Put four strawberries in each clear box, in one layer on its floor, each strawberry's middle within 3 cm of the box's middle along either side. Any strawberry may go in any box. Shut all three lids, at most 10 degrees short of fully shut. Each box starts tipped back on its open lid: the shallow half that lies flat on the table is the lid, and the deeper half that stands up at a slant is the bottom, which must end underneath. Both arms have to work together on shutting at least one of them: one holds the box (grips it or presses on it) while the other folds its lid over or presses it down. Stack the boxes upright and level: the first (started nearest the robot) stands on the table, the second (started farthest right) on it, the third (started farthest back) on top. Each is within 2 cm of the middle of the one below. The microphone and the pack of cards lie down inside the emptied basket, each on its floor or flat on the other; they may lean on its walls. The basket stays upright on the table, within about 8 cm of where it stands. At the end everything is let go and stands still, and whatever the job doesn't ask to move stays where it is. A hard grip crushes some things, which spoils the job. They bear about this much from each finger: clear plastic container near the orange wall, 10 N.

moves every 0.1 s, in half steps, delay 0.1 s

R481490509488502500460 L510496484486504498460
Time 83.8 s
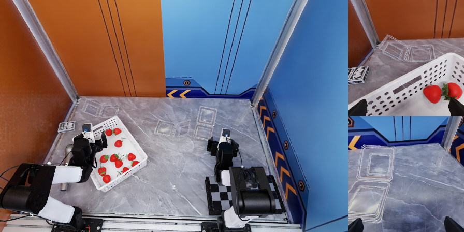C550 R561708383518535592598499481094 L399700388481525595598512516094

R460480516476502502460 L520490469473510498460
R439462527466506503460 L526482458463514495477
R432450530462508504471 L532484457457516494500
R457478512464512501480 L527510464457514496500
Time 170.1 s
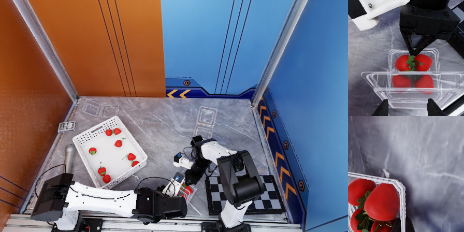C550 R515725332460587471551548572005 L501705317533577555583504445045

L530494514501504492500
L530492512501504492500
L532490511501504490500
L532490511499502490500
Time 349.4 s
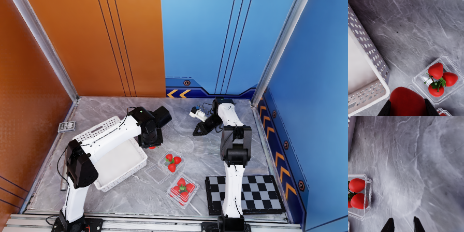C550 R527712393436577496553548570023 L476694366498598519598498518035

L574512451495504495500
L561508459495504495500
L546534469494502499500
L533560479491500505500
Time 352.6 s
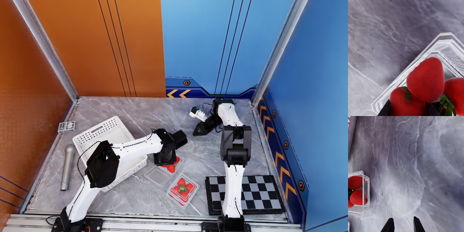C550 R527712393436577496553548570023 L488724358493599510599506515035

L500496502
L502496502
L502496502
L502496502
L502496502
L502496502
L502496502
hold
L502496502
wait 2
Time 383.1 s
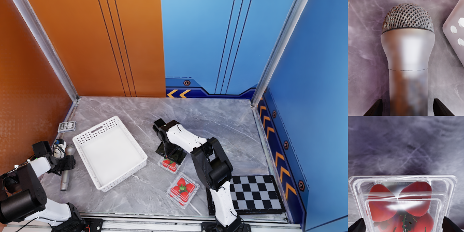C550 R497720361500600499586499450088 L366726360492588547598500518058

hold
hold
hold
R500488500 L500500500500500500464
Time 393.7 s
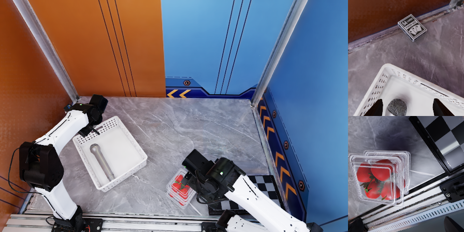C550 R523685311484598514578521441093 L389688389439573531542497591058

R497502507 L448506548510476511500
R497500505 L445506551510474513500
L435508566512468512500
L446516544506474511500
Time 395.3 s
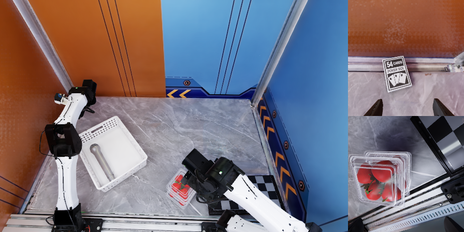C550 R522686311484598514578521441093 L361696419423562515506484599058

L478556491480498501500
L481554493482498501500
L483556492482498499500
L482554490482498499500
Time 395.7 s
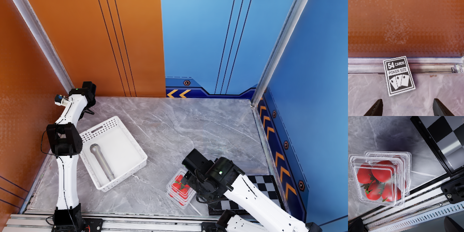C550 R522686311484598514578521441093 L359700419423563512506489599058

L482554490484498498500
L484552490484500498500
L484554490484500498500
L489554492484500498500
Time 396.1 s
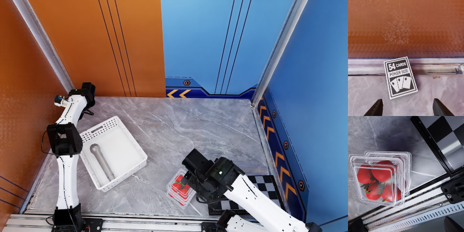C550 R522686311484598514578521441093 L357701419423563510506491599058

L491554491484498498500
L493554491486498498500
L493548491486498498500
L492540489488498498500
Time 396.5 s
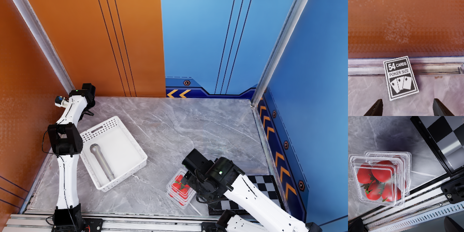C550 R522686311484598514578521441093 L357703419423563509506493600058

L492538489488498498500
L492534489490498498500
L495522493492500499500
L499508496
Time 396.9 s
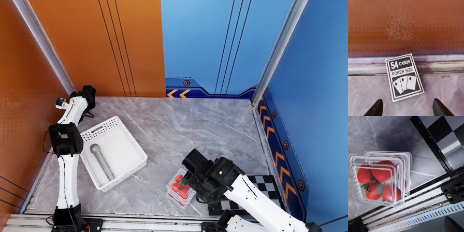C550 R522686311484598514578521441093 L356708418424564506505497600058

hold
hold
hold
hold
hold
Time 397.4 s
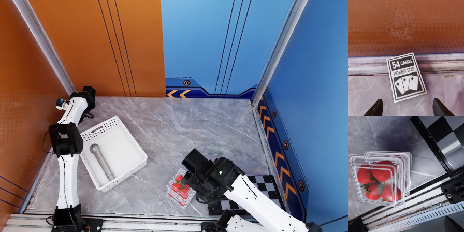C550 R522686311484598514578521441093 L356709417424564505505499600058

L500494502
L501494504
L501494504
L490512503502498500526
L478534503500496500526
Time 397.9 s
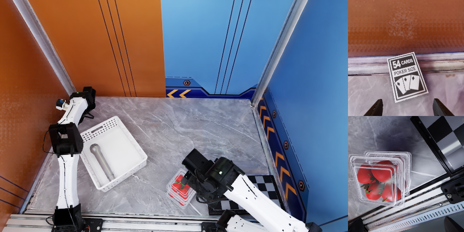C550 R522686311484598514578521441093 L356709417424564505506499600064

L466554503500496500514
L460568502
L460572502496496499500
L469560507
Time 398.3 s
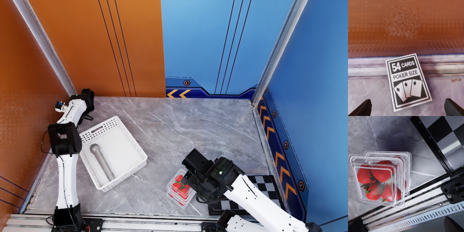C550 R522686311484598514578521441093 L352714417424564503504499600084

L481542507
L485534506
L487532506
L484534502
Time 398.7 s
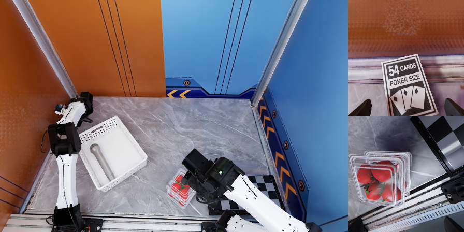C550 R522686311484598514578521441093 L349719418423564503504500600084

L482536501
L484538498
L484538500
L486538500
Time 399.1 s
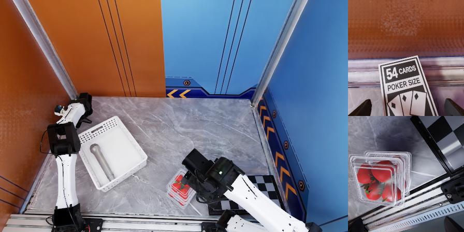C550 R522686311484598514578521441093 L347722418423564504504499600084

L490534499
L492530499
L494524499
L494522499
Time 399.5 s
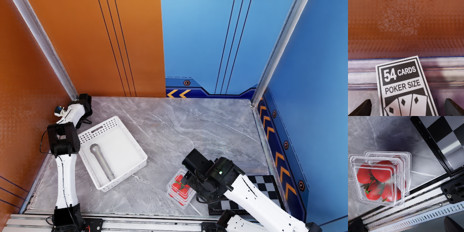C550 R522686311484598514578521441093 L346723418423564504504499600084

L493520497
L493520497
L496518499
L498512498
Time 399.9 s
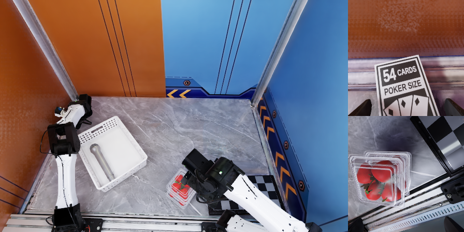C550 R522686311484598514578521441093 L346725418424564503504499600084

L500504500
hold
L500494502
L500494502
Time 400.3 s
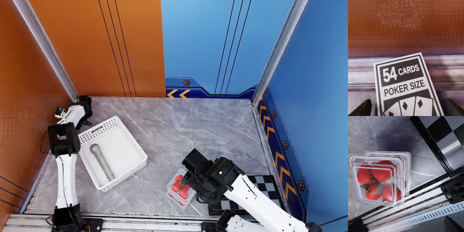C550 R522686311484598514578521441093 L346727418424565502503500600084

L500494502
L500494502
L500496502
L500494502
L500496502
L500494502
L500496502
L500496502
L500496502
L500496502
L500496502
L500496502
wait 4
L500500500500500500470
L500498500500500500470
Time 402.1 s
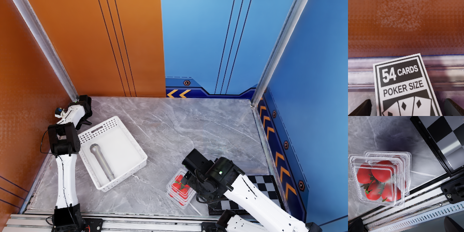C550 R522686311484598514578521441093 L346726418424565503503500600077

L500498498500500500484
L500498498500498500486
L500500498500498500486
L500498498500500500486
hold
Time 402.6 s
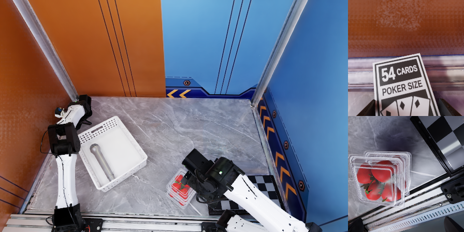C550 R522686311484598514578521441093 L346726418424565503503500600069

hold
L507480495498502500490
L515456494498506502490
L527414490500510502490
L534374487502514502490
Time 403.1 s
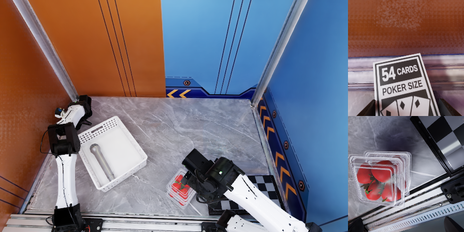C550 R522686311484598514578521441093 L346726417424565502503501600069

L547336493504518501490
L538364498506516501490
L541370492502516502490
L552408482498522500490
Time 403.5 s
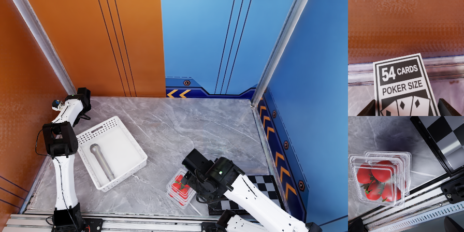C550 R522686311484598514578521441093 L352708416424565508510499599069

L569426474496528501490
L575434473500530500490
L582444482506532501490
L583458488508534501490
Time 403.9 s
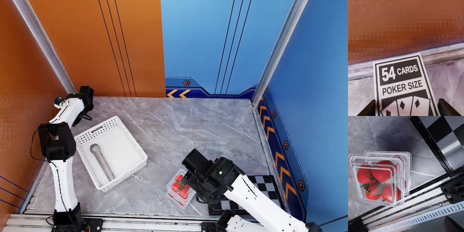C550 R522686311484598514578521441093 L361700411426566514522504598069

L586472483508534501490
L562476495508526501490
L562472497512526500490
L568470496512528500490
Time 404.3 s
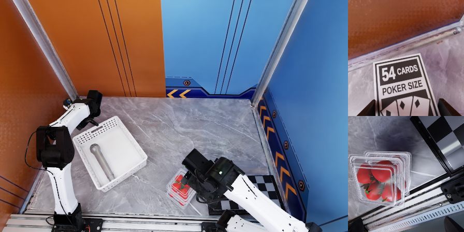C550 R522686311484598514578521441093 L374699407429566524537506593069

L580472482510532499490
L566468492510526499490
L568468496512526498490
L570474492512526498490
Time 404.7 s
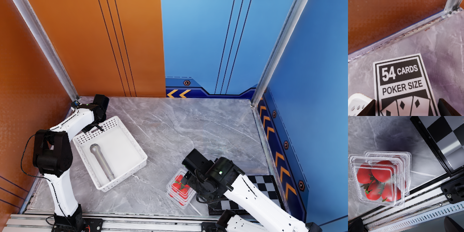C550 R522686311484598514578521441093 L384698403433566534549505587069

L580480478508530499490
L565478486508526499490
L570472492510526499490
L573474489510528499490
